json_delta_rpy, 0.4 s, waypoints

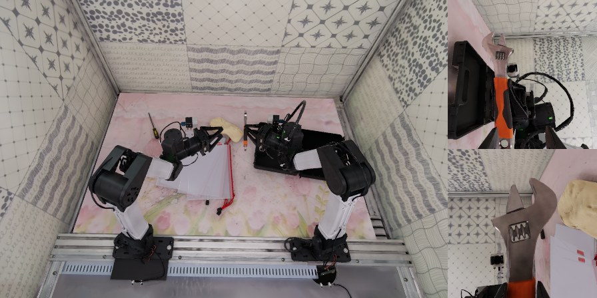R 417 -57 145, 54 83 -11, -5 -10 -99, 23. L 368 55 181, 53 -85 -1, -3 -3 100, 41. Camera -154 46 889, 54 -1 -84, 1 -100 2

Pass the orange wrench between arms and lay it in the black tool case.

{"right": {"position": {"x": -14.1, "y": -50.7, "z": 6.0}, "rotation": {"roll": -18.1, "pitch": 1.2, "yaw": 1.0}, "grip": 0.00}, "left": {"position": {"x": 8.8, "y": 55.0, "z": -39.4}, "rotation": {"roll": 20.7, "pitch": 7.8, "yaw": 4.7}, "grip": 0.45}}
